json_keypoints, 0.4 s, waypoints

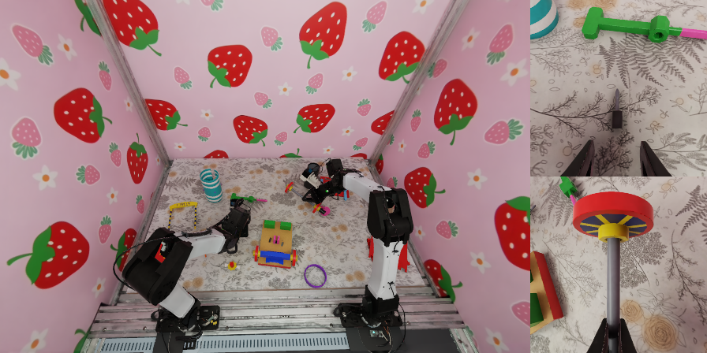R 440 -139 74, 16 65 -74, 75 -57 -34, 10. L 335 163 40, 69 -1 -73, 0 -100 2, 38. Camera -132 66 863, 67 -2 -74, -2 -100 1
{"right": {"points": [421.6, -217.4, 163.6, 429.3, -130.9, 79.5, 451.6, -147.7, 69.4]}, "left": {"points": [252.3, 164.7, 127.4, 334.7, 133.9, 40.7, 334.8, 192.1, 39.6]}}

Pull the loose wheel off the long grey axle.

{"right": {"points": [424.2, -216.3, 166.5, 435.6, -132.5, 80.7, 450.6, -143.8, 74.0]}, "left": {"points": [252.3, 164.7, 127.4, 334.6, 133.7, 40.7, 334.7, 192.5, 39.6]}}
